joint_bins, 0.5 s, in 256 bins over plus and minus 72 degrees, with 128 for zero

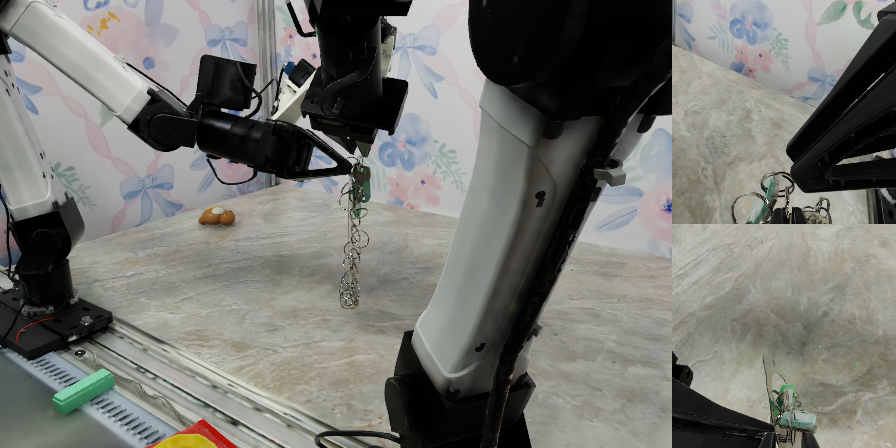R joints 57 71 69 -47 18 33, 227 -58 247, 60 34 -72, 34 -93 -16, 11. L joints -44 77 35 30 33 -10, 227 -28 218, 23 -96 -16, -92 -27 30, 2. Camera -304 -423 361, 76 57 -31, 60 -80 -1

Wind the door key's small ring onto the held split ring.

128 129 131 124 127 128 31 127 126 132 118 125 165 0
